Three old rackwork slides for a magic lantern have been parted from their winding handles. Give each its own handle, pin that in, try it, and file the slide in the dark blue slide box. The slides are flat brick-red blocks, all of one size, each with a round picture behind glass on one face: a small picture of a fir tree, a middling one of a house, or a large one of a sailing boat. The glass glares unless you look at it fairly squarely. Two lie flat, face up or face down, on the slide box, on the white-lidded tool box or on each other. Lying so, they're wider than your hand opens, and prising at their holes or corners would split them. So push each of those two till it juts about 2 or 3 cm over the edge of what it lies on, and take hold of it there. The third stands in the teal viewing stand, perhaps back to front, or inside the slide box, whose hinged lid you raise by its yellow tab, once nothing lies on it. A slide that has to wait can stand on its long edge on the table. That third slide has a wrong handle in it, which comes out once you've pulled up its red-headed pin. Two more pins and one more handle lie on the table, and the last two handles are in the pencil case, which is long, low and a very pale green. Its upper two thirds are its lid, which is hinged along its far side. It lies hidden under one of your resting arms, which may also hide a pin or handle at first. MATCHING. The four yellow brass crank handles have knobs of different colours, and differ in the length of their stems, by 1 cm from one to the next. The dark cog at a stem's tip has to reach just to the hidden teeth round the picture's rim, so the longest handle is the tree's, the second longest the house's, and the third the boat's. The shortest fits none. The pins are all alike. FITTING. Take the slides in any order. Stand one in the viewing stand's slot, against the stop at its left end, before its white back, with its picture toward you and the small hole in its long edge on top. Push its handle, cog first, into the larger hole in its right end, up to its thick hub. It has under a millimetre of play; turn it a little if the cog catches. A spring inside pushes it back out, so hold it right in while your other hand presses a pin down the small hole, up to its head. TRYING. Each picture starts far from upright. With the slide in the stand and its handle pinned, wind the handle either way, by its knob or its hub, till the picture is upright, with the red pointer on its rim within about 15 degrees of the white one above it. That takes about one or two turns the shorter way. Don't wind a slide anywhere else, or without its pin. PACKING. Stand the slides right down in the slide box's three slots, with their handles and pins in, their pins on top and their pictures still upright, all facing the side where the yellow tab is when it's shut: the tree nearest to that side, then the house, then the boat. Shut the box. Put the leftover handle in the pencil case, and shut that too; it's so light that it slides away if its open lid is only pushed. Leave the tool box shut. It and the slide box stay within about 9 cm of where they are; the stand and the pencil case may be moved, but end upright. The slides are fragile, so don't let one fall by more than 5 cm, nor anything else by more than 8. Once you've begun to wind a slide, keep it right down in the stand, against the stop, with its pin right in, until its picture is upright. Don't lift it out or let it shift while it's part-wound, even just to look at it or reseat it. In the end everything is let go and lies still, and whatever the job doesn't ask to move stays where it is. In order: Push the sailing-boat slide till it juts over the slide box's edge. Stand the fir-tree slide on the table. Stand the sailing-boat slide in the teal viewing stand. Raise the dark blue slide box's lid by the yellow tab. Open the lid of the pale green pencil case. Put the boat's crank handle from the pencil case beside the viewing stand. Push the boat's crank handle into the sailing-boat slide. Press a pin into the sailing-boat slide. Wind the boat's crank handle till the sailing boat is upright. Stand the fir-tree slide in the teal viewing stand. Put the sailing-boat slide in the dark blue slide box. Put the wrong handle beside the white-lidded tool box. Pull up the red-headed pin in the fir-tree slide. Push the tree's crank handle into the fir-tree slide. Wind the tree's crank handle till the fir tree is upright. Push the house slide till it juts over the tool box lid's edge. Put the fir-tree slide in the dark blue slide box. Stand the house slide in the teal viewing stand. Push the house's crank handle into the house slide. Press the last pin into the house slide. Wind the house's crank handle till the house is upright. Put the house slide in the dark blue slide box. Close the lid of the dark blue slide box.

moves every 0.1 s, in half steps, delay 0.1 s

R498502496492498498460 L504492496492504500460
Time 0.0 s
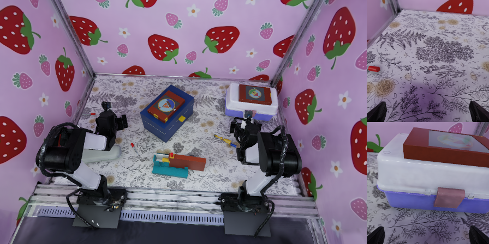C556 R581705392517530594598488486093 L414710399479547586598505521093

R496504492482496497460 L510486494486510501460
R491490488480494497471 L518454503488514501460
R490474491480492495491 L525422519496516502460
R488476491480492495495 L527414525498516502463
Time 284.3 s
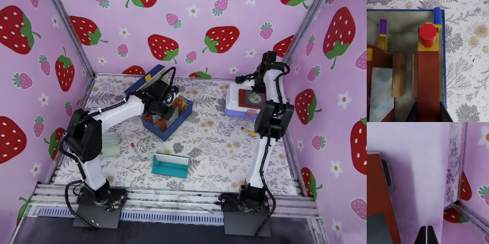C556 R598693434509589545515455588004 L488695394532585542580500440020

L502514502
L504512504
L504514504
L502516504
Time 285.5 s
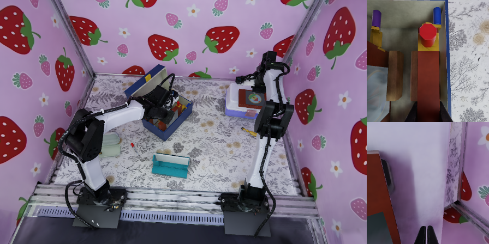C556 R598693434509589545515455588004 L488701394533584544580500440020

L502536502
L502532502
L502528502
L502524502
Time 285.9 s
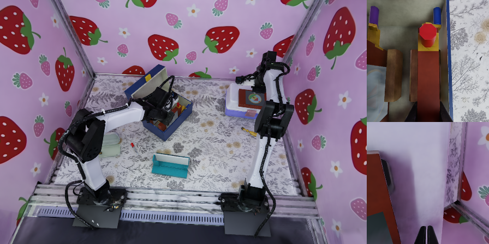C556 R598693434509589545515455588004 L487703394533583544580500440020

L502524502
L502524502494502504490
L502524502494502504490
L500520500
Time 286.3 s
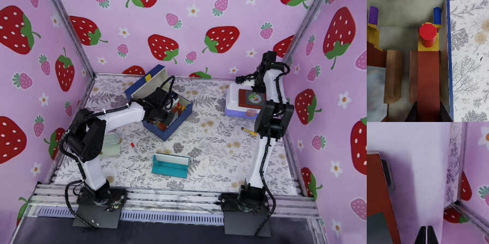C556 R598693434509589545515455588004 L488704394533584544580500440020

L500506500
L500506500
L500506500
L498506500
L498504498
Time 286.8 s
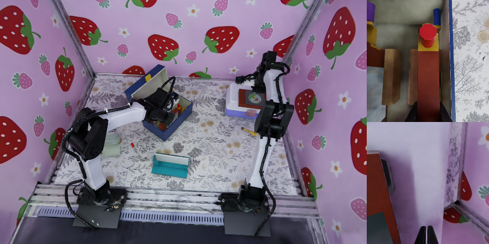C556 R598693434509589545515455588004 L488705394533584543580500440020

L498504498
L498504498
L498504498
L498504496
L498504496
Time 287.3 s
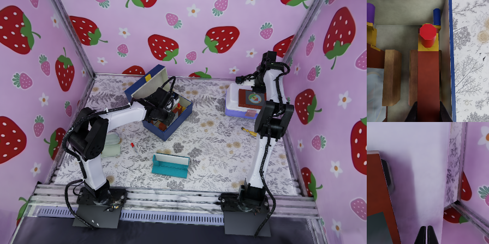C556 R598693434509589545515455588004 L488705395533584543580500440020

L498504496
L498504496
L498504496
L498504496
L498504496
L498504496
L498504496
L498504496
R500492500 L498504496498500500514
R498482500498500500500 L498504496498500500512
R500476504 L498504496498500500510
R500480504 L498502496
R500498500492500502500
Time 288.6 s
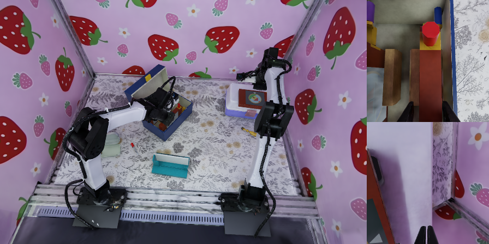C556 R598687436509587548515451586004 L488706395532584543580500440031

R500510496492500502500
R498516492492500502500 L498482492
R497518490492500502500 L493464488496500502500
R498514494494500502500 L493442486
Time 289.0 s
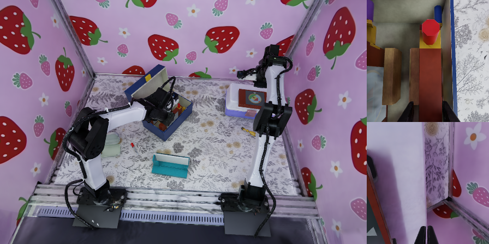C556 R599686437509588547515452587004 L487706394532585542580500440031

R498514496 L495416490
R498512498 L500392494504500492519
R498514498 L500382496503498490519
R498512498 L500388492491496482510
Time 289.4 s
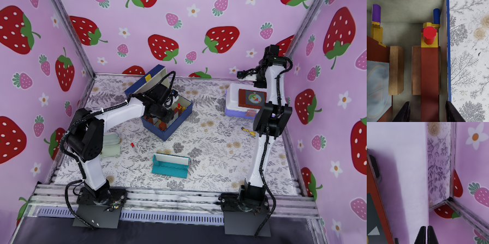C556 R598686436509588546515453587004 L487698393531586540580500439044

R498508500 L497400486477496475500
R504498502504502496540 L495418476464494470500
R508488506511506489540 L496432468456494468500
R514474505523510481522 L504448462452496466500
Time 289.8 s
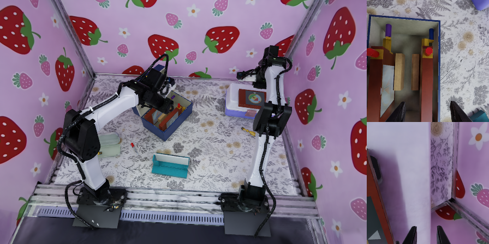C556 R598689436508589544515455588033 L486683395540585535580486442050

R520438507537514470500 L510460459450496466500
R516410501546518466500 L514468457448496465500
R516404501554520463500 L514468457448496465500
R510402497560522463500 L516462459450496462500
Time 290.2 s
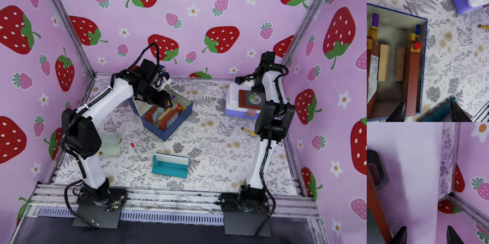C556 R599690434519584551514447584044 L486676392552583519578462450050

R508400492564524463500 L516458463450496462500
R501398482566524465500 L518456461450496460500
R495400472568524466500 L520456461450498460500
R490402458570524468500 L520456459450498458500
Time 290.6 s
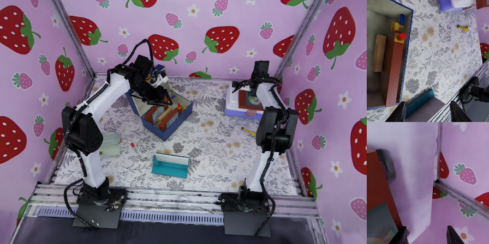C556 R597686429534569564509430571044 L486672389565576504572441464050

R485398451574526468500 L520452461452498458500
R481400443575526472500 L518450461454498460500
R481402439575526474500 L518450463456500462500
R487406449567524481500 L516458467460502468500
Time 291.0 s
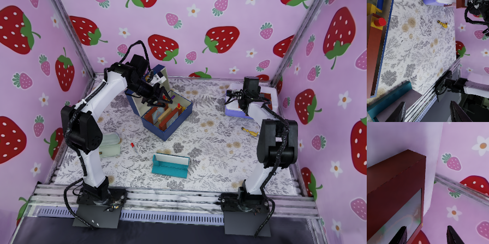C556 R591685418546549574501416555044 L487667385577564492561424479050

R489416444565524483500 L516456467462502470500
R489426436561522485500 L514454467464502470500
R486440431555522485500 L512450469467502472500
R492446424562526489500 L512440465467502472500
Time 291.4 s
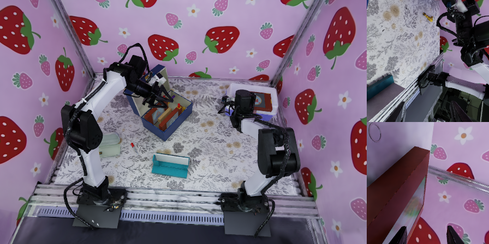C556 R586684409554530579496408538044 L489663382584552484551415491050

R500450420568532491500 L512430459467504472500
R509476435562530499500 L510438465473504477500
R514494459554524505500 L507450474481504483500
R517500477547518510500 L503464480487502487500
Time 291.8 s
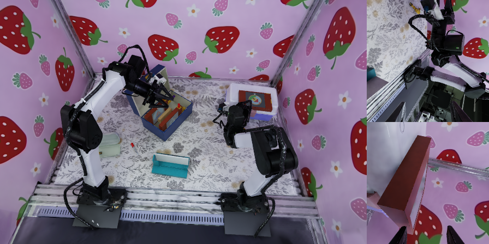C556 R584687400561512578493403521044 L490657380588542478544410501050

R517492485541514510500 L503472484490502491500
R518482491537510510500 L503476486492502490500
R518482495531508510500 L501478486492502492500
R518484495527508511500 L501480488494502492500
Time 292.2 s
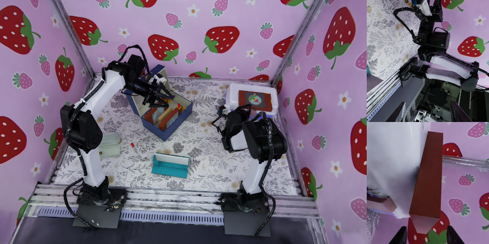C556 R585692400564506577495401513044 L490656379589540477541409503050

R518486495522506509500 L499484490
R518486495522506509500 L500488494
R516486497520506507500 L500490496
R514488497520506507500 L500492498
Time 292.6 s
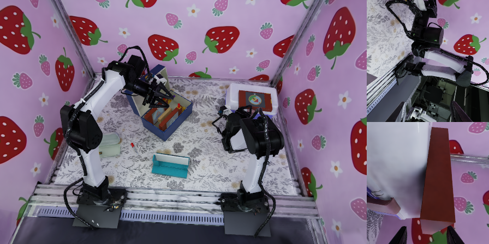C556 R586695400565506576497401510044 L491654377590536475539408506050

R512484499520504507500 L500494500
R510478499520504507500 L500496498
R510474497518504507500 L500496498
R508474498516504505500
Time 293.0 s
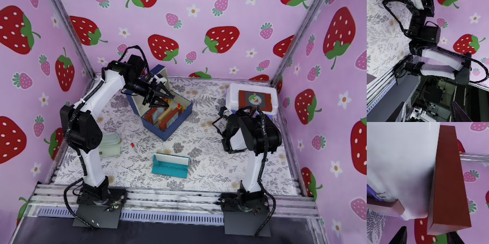C556 R587696401565505576498400509044 L491654377590536475539408506050

R508476496516504505500
R508476496516504505500 L500504502
R508476496516504505500 L500504502
R508478496514504503500 L500504502
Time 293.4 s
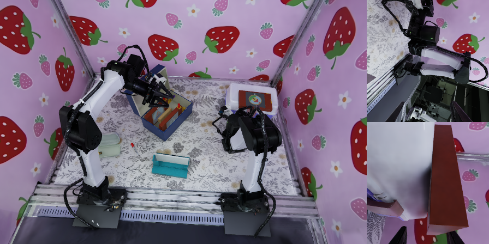C556 R587696401565504576499400507044 L491653377590536475538408505050

R506484496510502503500 L500504502
R504490496506502502500 L500504502
R502494498 L500504502
R502498498 L500504502
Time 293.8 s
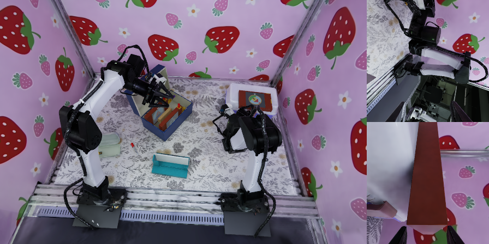C556 R588694401566501575500400501044 L491653377590536475538408505050

L500504502
L500504502
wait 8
R506502504
R514502509
R519504513
R515504517500500498500
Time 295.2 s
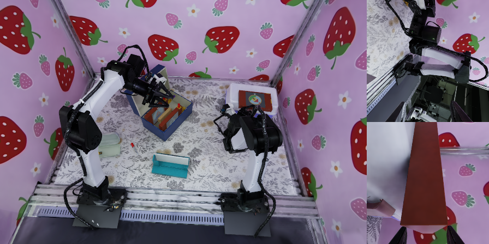C556 R590693400567501574500400501044 L491653377590536475538408505050

R507504522
R503506524
R503506524498496498500
R505506524
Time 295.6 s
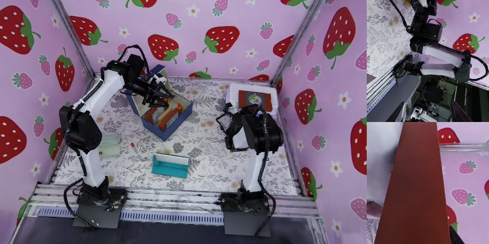C556 R593693402568500573500400500044 L491653377590536475538408505050

R501508522
R499512516496496498500
R495516514494496498500
R493516512494496498500
